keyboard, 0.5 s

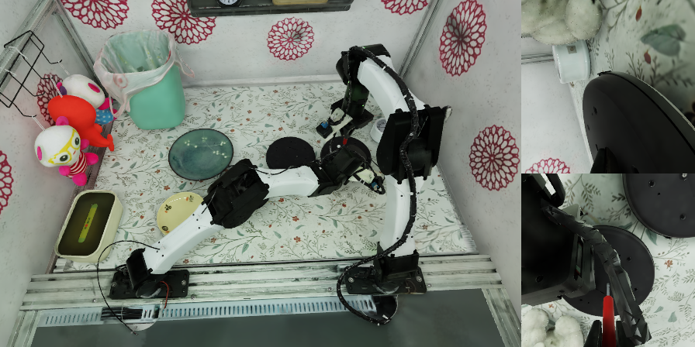R 232 690 588, 0 100 -5, -58 5 81, 9. L 268 787 570, 50 46 74, -29 89 -36, 0. Camera 832, -2 84 55, 100 2 0

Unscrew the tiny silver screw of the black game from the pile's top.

R> e2 x9 L> r1
